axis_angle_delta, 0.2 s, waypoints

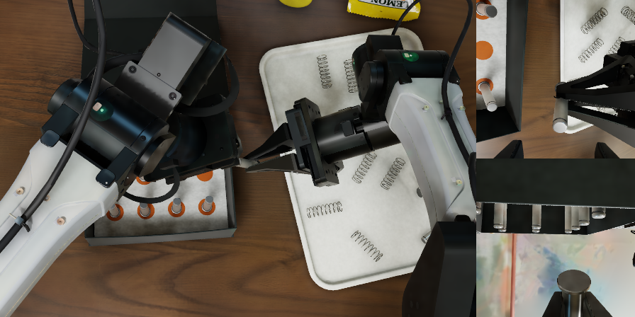R 337 -97 138, -19 85 -50, -97 -23 -2, 10. L 335 -49 204, 12 -48 -87, 16 -85 50, 37. Camera 158 1 872, 24 -10 -96, 0 -99 11

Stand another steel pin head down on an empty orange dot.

right position: 0.2 0.7 0.5; rotation: 0.54 0.66 -0.53 4.0; gripper: 0.0
left position: -0.3 -1.2 -2.6; rotation: 0.17 0.97 -0.15 2.8; gripper: 3.8
